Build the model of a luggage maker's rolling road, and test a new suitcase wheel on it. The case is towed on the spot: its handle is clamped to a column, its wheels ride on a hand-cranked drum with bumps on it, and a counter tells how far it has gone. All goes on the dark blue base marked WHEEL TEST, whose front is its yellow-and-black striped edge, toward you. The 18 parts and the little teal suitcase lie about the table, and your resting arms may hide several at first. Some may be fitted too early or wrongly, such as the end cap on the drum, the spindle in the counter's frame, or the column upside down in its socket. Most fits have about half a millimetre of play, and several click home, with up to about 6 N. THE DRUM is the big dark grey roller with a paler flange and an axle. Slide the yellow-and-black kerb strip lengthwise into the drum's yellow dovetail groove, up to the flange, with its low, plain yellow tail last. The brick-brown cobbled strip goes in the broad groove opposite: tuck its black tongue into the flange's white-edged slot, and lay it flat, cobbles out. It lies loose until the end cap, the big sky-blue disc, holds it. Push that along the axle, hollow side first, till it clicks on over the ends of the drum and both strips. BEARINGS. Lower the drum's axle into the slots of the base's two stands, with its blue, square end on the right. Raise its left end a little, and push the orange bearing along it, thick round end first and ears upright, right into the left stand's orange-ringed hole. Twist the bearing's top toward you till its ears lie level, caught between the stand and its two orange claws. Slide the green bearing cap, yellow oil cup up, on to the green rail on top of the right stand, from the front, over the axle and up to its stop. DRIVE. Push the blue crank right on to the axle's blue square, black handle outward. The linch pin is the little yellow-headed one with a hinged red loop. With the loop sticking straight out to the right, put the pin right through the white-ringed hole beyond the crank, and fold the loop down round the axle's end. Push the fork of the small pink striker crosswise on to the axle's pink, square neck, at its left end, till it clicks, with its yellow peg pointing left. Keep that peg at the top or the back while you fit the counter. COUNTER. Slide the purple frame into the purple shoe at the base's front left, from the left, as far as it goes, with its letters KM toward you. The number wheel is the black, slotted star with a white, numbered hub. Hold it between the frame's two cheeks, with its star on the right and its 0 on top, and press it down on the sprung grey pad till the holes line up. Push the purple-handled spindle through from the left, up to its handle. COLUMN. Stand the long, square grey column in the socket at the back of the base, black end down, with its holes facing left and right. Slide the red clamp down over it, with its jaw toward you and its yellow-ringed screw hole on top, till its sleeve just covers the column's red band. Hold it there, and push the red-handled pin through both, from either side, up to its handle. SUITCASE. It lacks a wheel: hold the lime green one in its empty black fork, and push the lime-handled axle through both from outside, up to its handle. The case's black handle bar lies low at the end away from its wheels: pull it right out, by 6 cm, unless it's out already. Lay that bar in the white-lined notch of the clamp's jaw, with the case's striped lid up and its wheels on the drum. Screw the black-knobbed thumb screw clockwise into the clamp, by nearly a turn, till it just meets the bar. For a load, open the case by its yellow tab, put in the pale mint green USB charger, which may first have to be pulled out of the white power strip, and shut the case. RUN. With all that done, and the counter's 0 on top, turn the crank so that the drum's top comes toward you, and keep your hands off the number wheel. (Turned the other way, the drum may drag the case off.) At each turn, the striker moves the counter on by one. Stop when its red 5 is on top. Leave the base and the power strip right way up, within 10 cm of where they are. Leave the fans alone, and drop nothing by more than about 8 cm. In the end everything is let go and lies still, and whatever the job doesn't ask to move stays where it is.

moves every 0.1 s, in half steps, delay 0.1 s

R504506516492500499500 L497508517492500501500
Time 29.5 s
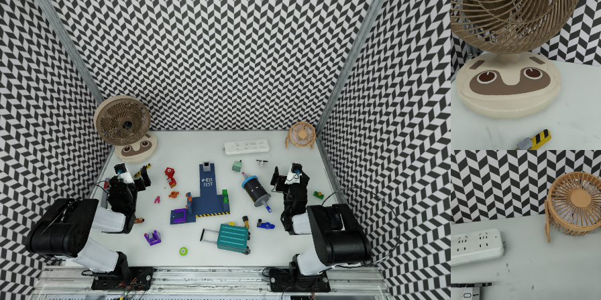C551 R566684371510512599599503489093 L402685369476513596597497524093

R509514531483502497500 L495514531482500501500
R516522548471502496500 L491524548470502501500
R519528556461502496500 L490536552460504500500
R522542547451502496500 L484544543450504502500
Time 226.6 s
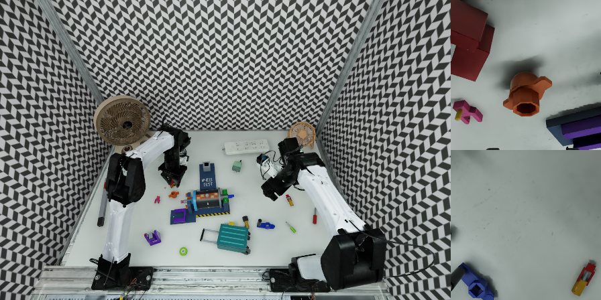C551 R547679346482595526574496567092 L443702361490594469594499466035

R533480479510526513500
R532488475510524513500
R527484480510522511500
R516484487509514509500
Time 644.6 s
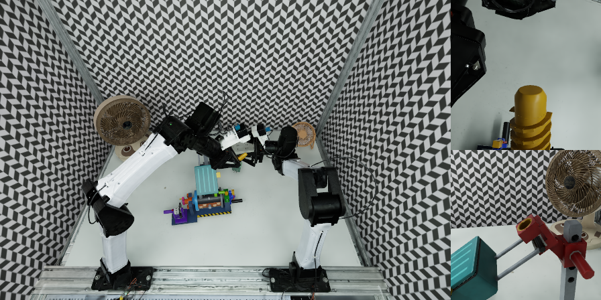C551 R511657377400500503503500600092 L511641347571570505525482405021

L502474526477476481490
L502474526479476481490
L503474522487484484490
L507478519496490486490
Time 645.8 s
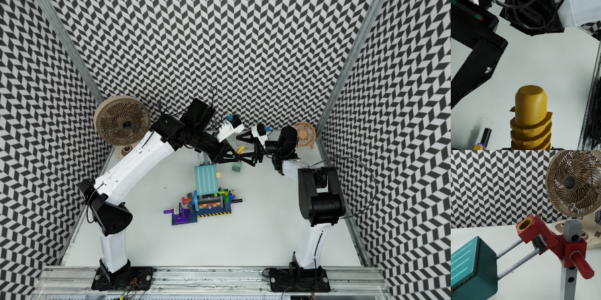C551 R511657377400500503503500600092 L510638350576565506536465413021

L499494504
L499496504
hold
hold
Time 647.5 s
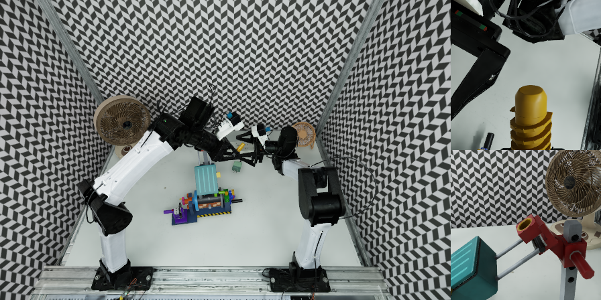C551 R511657377400500503503500600092 L510637351577564507536466413021

L486496514462478488490
L484486517457474484490
L488480514454474481490
L489480510454474481490
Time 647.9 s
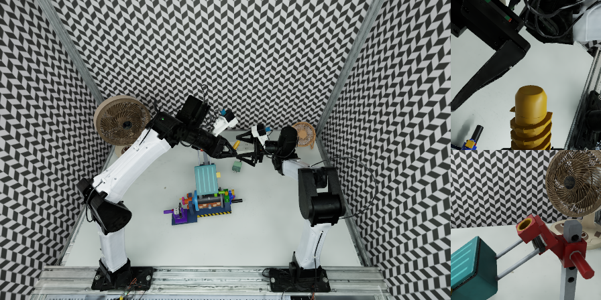C551 R511657377400500503503500600092 L507637354578563507545451425021

L489480510453476481490
L487478508452476479490
L485472508454476479490
L485474508452476479490
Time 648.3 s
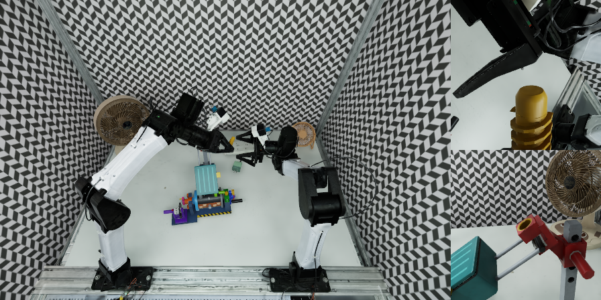C551 R511657377400500503503500600092 L505637357581559505552433446021

L484466504454476479490
L483464505454478479490
L480464503454478479490
L480462503454478479490
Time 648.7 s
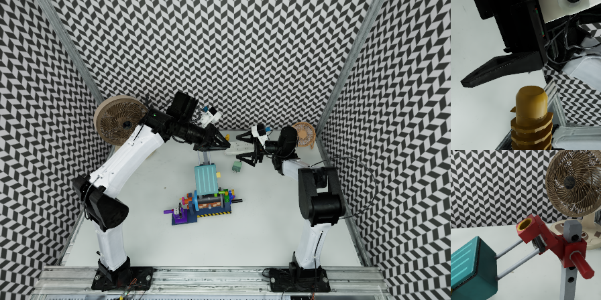C551 R511657377400500503503500600092 L502636360584554503553420472021

L480464501452480479490
L480464501454480479490
L478464501452482479490
L478466501452482479490
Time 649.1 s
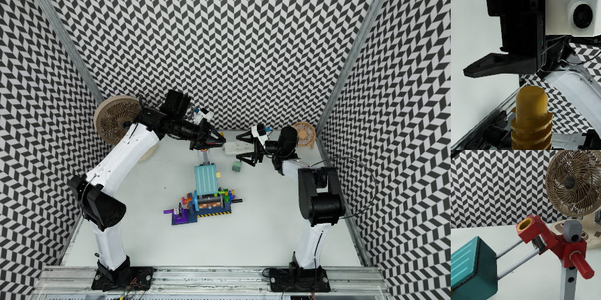C551 R511657377400500503503500600092 L498635363587549502549413499021

L478464501452482479490
L478466499452484479490
L476466500452484479490
L475466498452486479490
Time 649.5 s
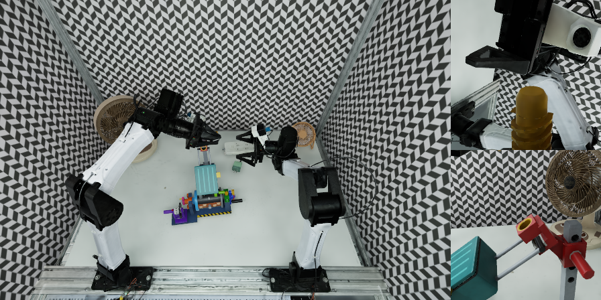C551 R511657377400500503503500600092 L494633365590543502542413526021

L473468498450486479490
L473468498450486479490
L473472496450488479490
L473472496450488479490
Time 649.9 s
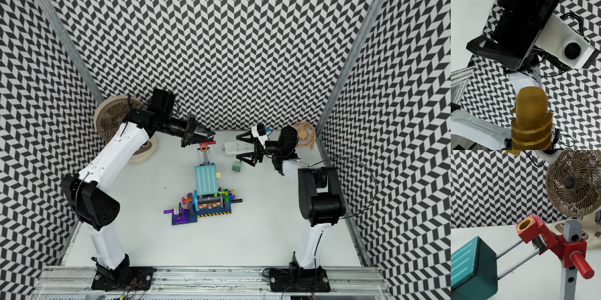C551 R511657377400500503503500600092 L490632367593537501532420551021

L473476496450490479490
L473478496450490479490
L473492494453492481490
L474502492454494481490
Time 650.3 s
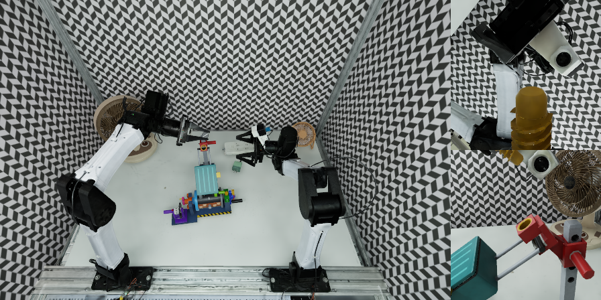C551 R511657377400500503503500600092 L485633368595531501521434573021

L482522491471498484490
L493530491484500488490
L498528490496504490490
L499518496503504491490
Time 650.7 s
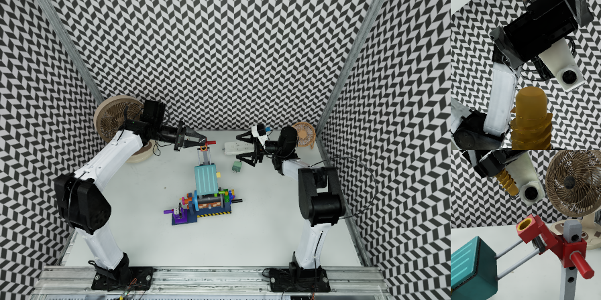C551 R511657377400500503503500600092 L482641368596528500515448584021

L499508496507504491490
L499504496507504491490
L497502496505504493490
L497494496505504493490
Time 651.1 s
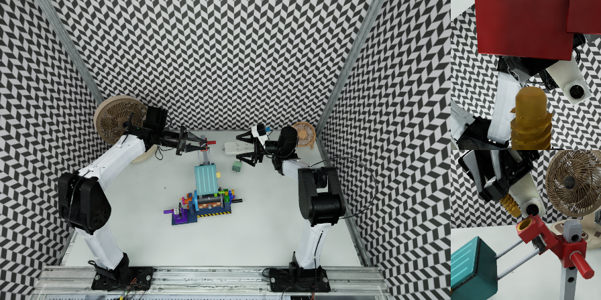C551 R511657377400500503503500600092 L483646369596527500515448584021

L496492499505504493490
L496498501503504493490
L496504501501504494490
L496510503501504494490
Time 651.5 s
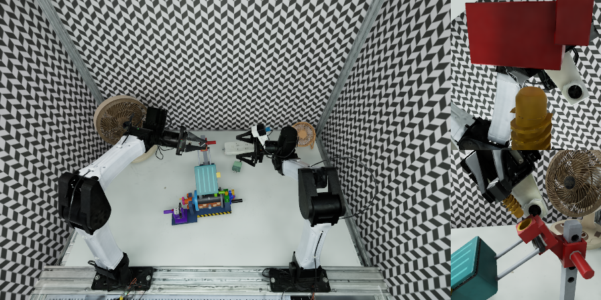C551 R511657377400500503503500600092 L482646370597526500514446583021

L498510502499504496490
L498508500
L500506500
L500506500497504496490
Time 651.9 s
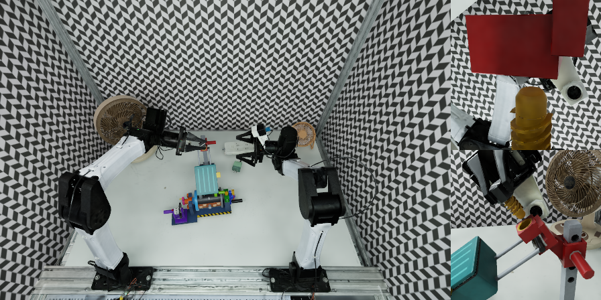C551 R511657377400500503503500600092 L482647370597526501514446583021

L500506500
L498506500
L498506500
L500506500
hold
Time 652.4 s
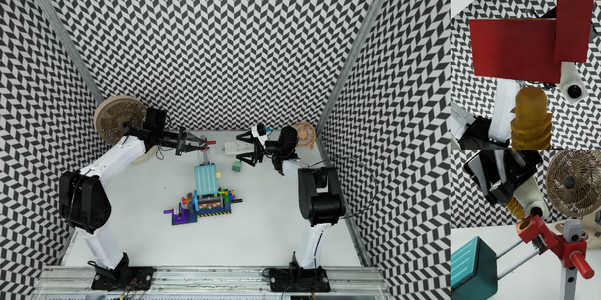C551 R511657377400500503503500600092 L482647370597524499514446583021

hold
hold
hold
hold
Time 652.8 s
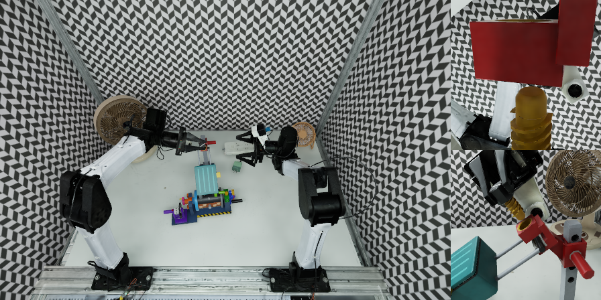C551 R511657377400500503503500600092 L482647370597524499514446583021

L500504502
L502508502
L503510504502500500490
L503512504
L501512504
L499510504
L497508507
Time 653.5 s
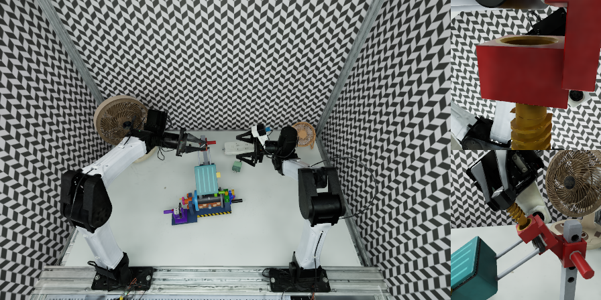C551 R511657377400500503503500600092 L482649370597524499514445583021

L497508507
L495510507
L495508509
L501506506
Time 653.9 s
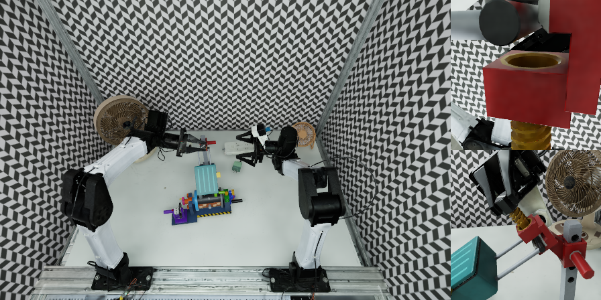C551 R511657377400500503503500600092 L482651371597524499514445583021

L507504503
L510502500500502498490
L514500500
L514502502
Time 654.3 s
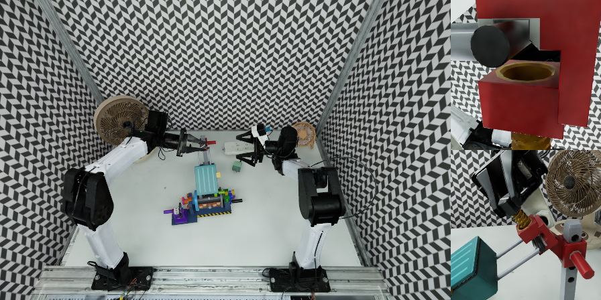C551 R511657377400500503503500600092 L482651372597523499514444582021

L512504502
L507504503
L501506504498498500490
L499508504
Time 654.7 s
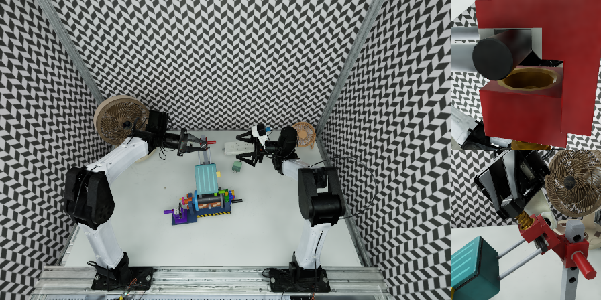C551 R511657377400500503503500600092 L482652373597523499514444582021

L497508505
L499508504
L499510504
L499512506
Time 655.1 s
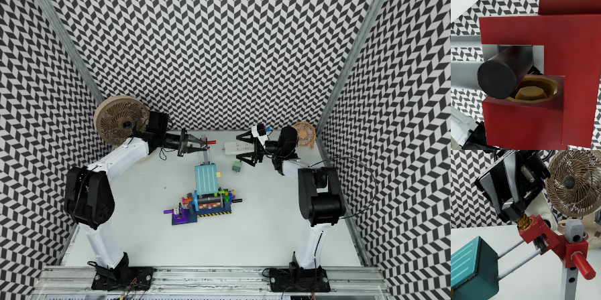C551 R511657377400500503503500600092 L482653373597523499514444582021

L497512507
L497508507
L497506505
L497506505
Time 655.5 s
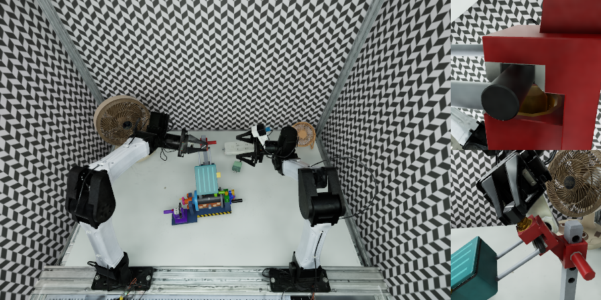C551 R511657377400500503503500600092 L482653373598522498514444582021

L497506507
L497506507
L497506505
L499506504
L499506504
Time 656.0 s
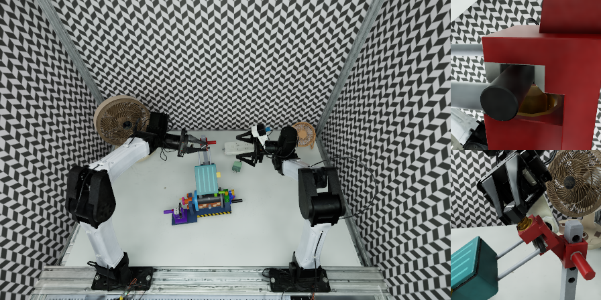C551 R511657377400500503503500600092 L482653373598522498514444582021

L499506504
L499506504
L499506504
L499506504
L499504504
L501504504
L500504502
L498504502
L500504502
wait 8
L500500500500500500524
L502498500502500500524
L501494496502502498516
L502476490505506493500
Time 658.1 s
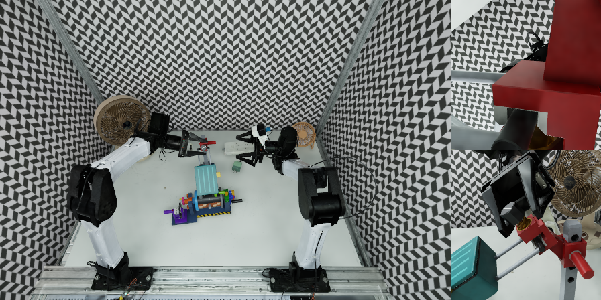C551 R511657377400500503503500600092 L482657375597525501513447584044

L502468486509502503500
L501466484510498513500
L502464486514492522500
L500466484514490528500
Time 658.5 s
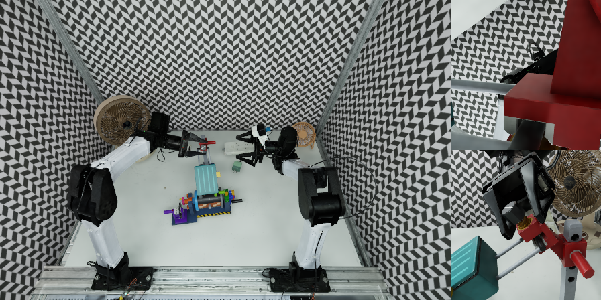C551 R511657377400500503503500600092 L481658376595531503514449585044

L499466482515486532500
L499466480515486534500
L499464482516486536500
L500462484518486536500
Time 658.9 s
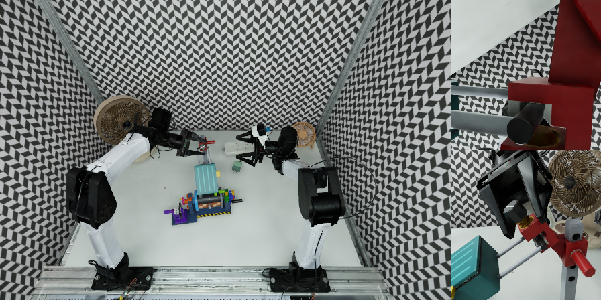C551 R511657377400500503503500600092 L480658376587547511516450585044

L498462484518484536500
L496462484517484534500
L496460486517484534500
L496460486517484534500
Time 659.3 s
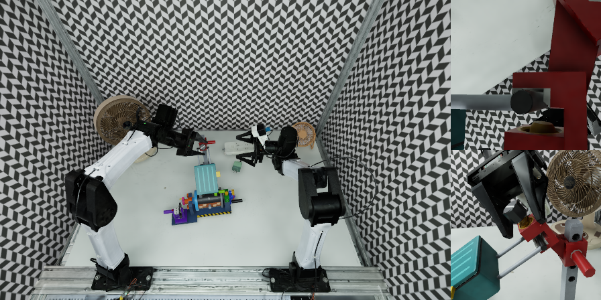C551 R511657377400500503503500600092 L480659376574564520520450584044

L496460488517482534500
L498460488517484532500
L500458490517484532500
L503460491517484530500
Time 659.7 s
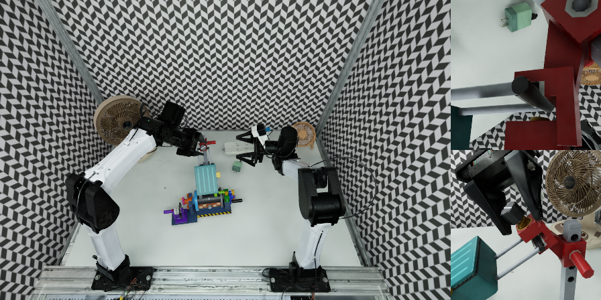C551 R511657377400500503503500600092 L479658375556577530523450584044

L503470493517484530500
L503480493513482532500
L503482495513482532500
L504478497515482532500
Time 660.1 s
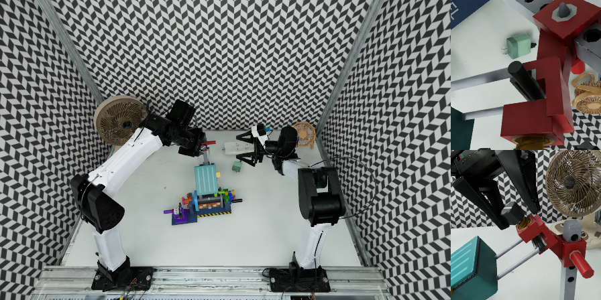C551 R511657377400500503503500600092 L479656375538584539526450583044

L501478496515482532500
L499476494515482532500
L499478494515482532500
L497480492515482532500
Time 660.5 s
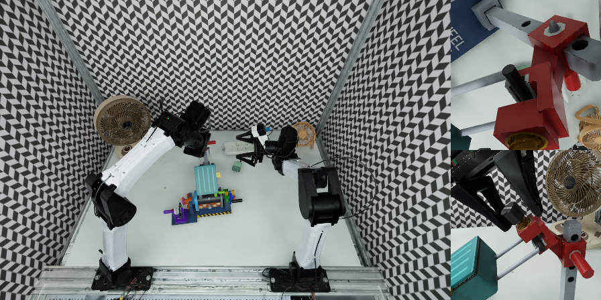C551 R511657377400500503503500600092 L480656376517587546528451582044

L495480493515482532500
L495480493515482532500
L495480491512488522500
L492482489508494515500
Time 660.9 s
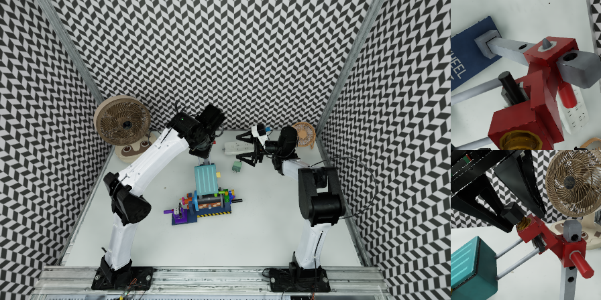C551 R511657377400500503503500600092 L480656377497585552530451582044

L492480489505500507500
L499476492
L507478493504506497500
L509480495504508497500
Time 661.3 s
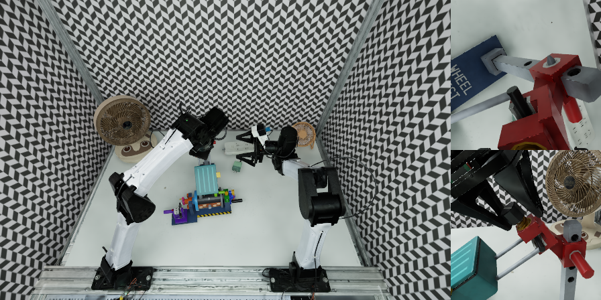C551 R511657377400500503503500600092 L478657376489584553531452582044

L510484496504508497500
L508486499504510497500
L508486501503508495500
L508486499503506495500
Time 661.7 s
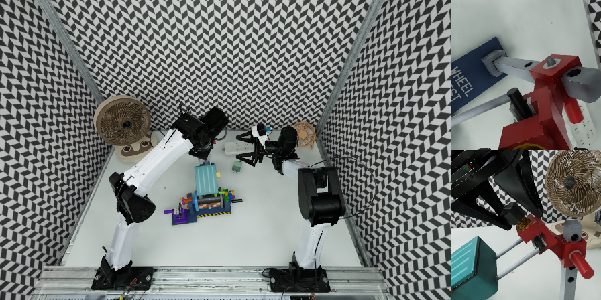C551 R511657377400500503503500600092 L478657376489584553533453582044

L510480498503506493500
L510480498503506493500
L510480498503506493500
L510484496503506493500
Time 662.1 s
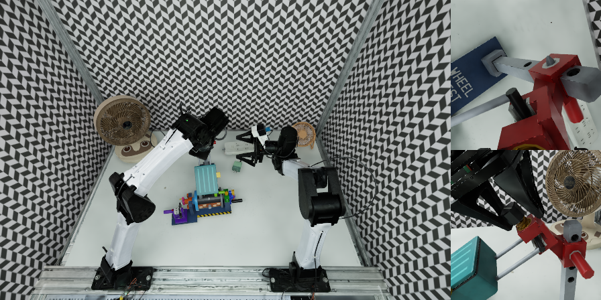C551 R511657377400500503503500600092 L478657376489584553534452581044

L510486496503504493500
L508488497503502493500
L503488495
L501488496
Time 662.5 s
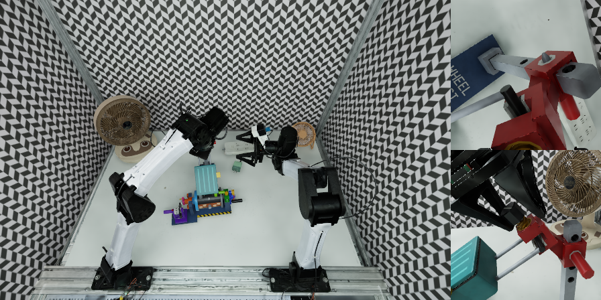C551 R511657377400500503503500600092 L479657377491584554534452581044

L499486496
L499486496
L500492498
hold
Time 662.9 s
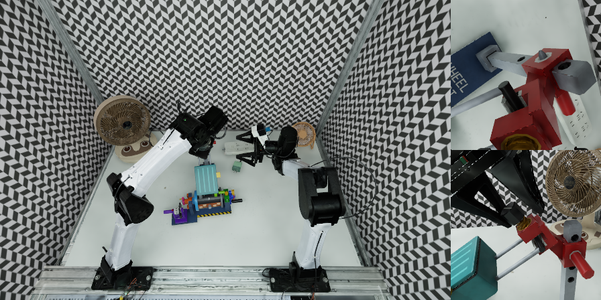C551 R511657377400500503503500600092 L479655376492583555534450580044

hold
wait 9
L500502500498500502495
L500504500498500502495
L500504500498500502490
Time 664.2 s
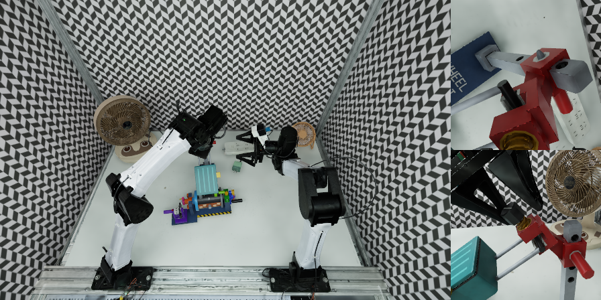C551 R511657377400500503503500600092 L479654376493583555533450580041

L500514500496500503490
L500514500496500503490
L500512502498500502490
L500510502498500502490
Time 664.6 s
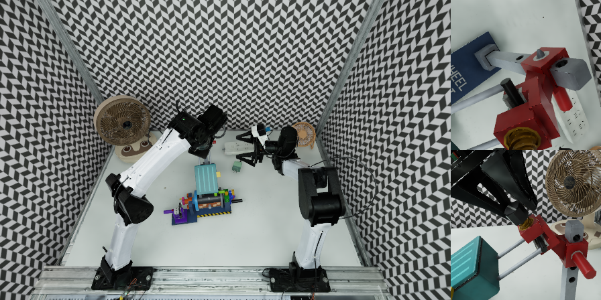C551 R511657377400500503503500600092 L479654376493583555533450580026

L500508500498500502490
L500506502500500500490
L500504502500500500490
L500506502500500500495
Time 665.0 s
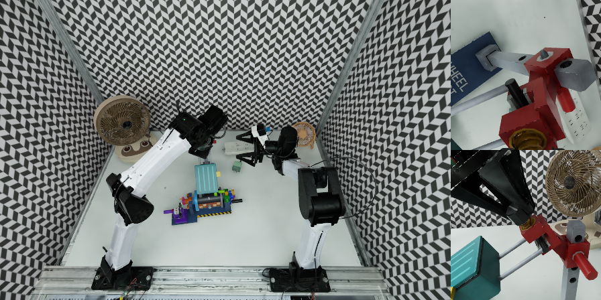C551 R511657377400500503503500600092 L479654376492583555534450580021

L498504500498500500495
L500504500497524517495
L500504500495548531505
L498504500493568546500
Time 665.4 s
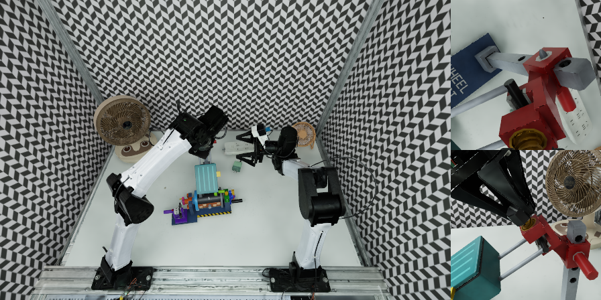C551 R511657377400500503503500600092 L479654376492583555539451578021

L498504500492578552500
L498504500491584556500
L498504500491586558500
L500500500500500500500
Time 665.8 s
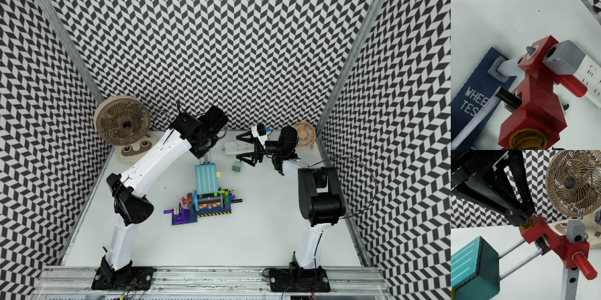C551 R511657377400500503503500600092 L479654376492583555573467560021

L500500500500500500500
L498500500501492496500
hold
hold
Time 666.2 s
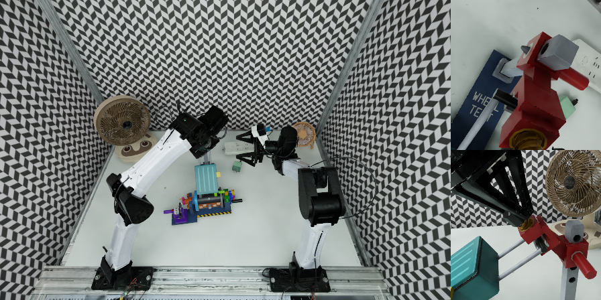C551 R511657377400500503503500600092 L479654376492583555577470557021

L498500502498516512500
L498500502497532523500
L498500502497546531500
L498500502496554537500
L500500500500500500500
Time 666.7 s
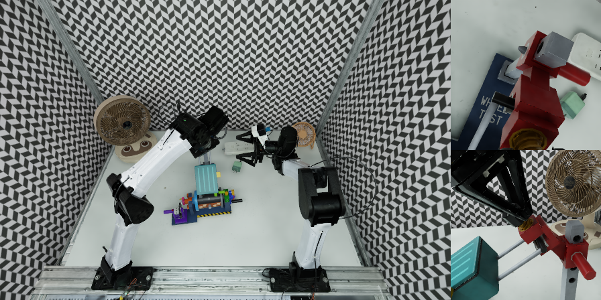C551 R511657377400500503503500600092 L479654376492583555585477547021

L500500500500500500500
hold
hold
hold
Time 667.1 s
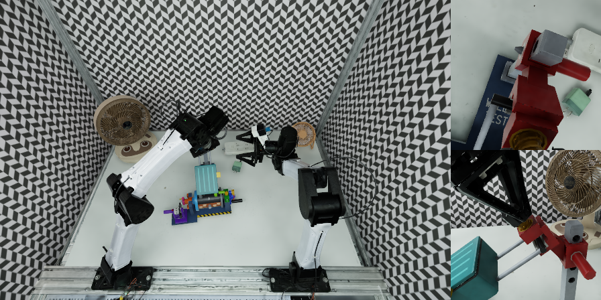C551 R511657377400500503503500600092 L479654376492583555587479544021

L500500502500516510500
L500500502497532521500
L500500502497546531500
L500500500500500500500
L500500500500500500500
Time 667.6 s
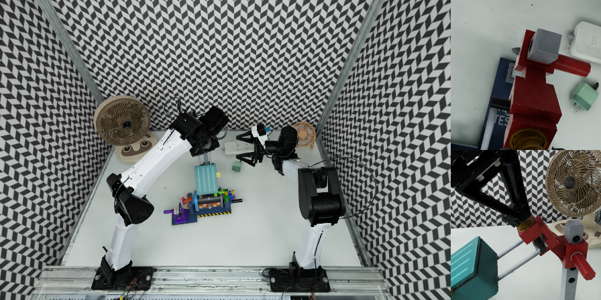C551 R511657377400500503503500600092 L479654376492583555593486535021

hold
hold
hold
L500500500500516510500
L500500500497532523500
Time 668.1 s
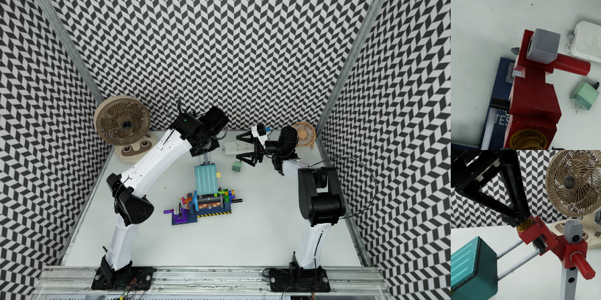C551 R511657377400500503503500600092 L479654376492583555593486535021

L500500500497546531500
L500500500500500500500
L500500500500500500500
hold
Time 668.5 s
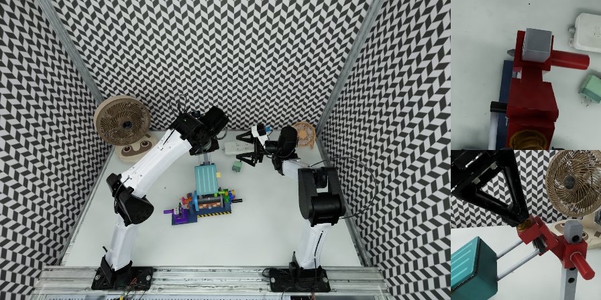C551 R511657377400500503503500600092 L479654376492583555596492526021

hold
hold
L500500500500516510500
L500500500497532521500
L500500500497544531500
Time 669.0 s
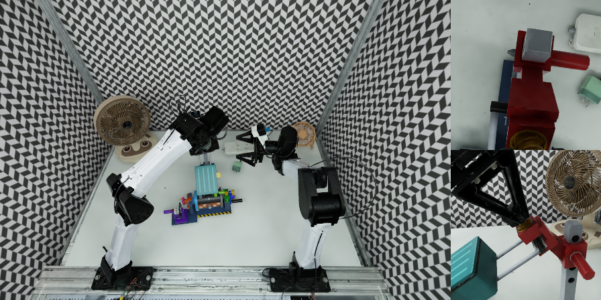C551 R511657377400500503503500600092 L479654376492583555597493525021

L500500500500500500500
L500500500500500500500
hold
hold
